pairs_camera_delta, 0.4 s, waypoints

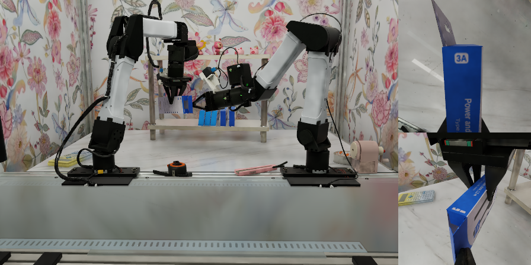R -15 -96 1325, -87 14 47, 46 -11 88, 0. L -91 -114 1393, -6 96 28, 82 -11 56, 21. Camera 333, -1 -98 -19

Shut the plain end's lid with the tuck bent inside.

R: position x=-4 y=-3 z=-5 rotation rx=+0.1 ry=-1.2 rz=+0.8 | L: position x=+0 y=+0 z=+1 rotation rx=+0.1 ry=+0.2 rz=-0.1 grip=-2
